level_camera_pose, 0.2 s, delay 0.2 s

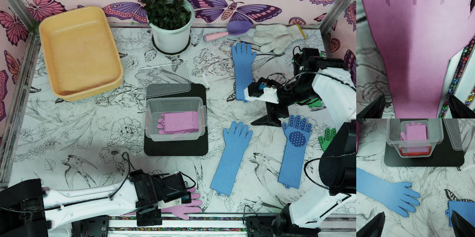R 233 737 333, -64 76 -2, -3 0 100, 91. L -76 847 68, 0 100 0, 7 0 -100, 86. Camera 864, 1 93 38, 100 -1 0
R558684333436576498497500600091 L481712267500600500507500400086

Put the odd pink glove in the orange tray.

R558684333435576498497500600091 L481713267500600500507500400083
